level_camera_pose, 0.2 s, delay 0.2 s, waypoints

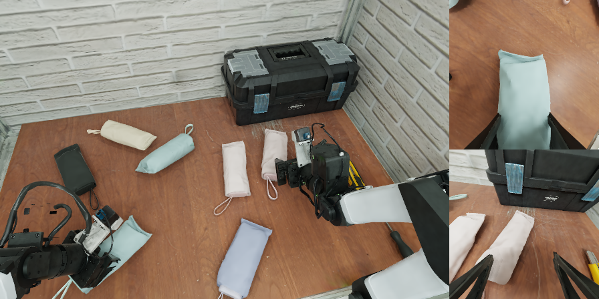R 193 626 473, -18 47 86, 96 -8 25, 94. L -261 647 217, 34 86 37, 78 -4 -62, 56. Camera 701, 0 78 63, 100 0 0
R548656368482547586596492525094 L435662304534586537578496438056

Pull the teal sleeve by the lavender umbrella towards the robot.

L438664307544580542569500428016
